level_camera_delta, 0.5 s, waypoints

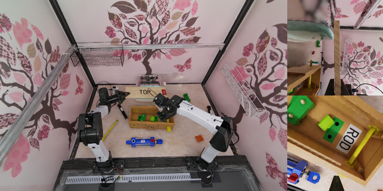R 126 717 392, -7 97 22, 88 -5 48, 0. L -125 671 567, 87 10 48, 7 -99 7, 6. Camera 888, -1 77 64, 100 1 0

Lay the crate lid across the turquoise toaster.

R486474501509494510500 L497475578503499497494
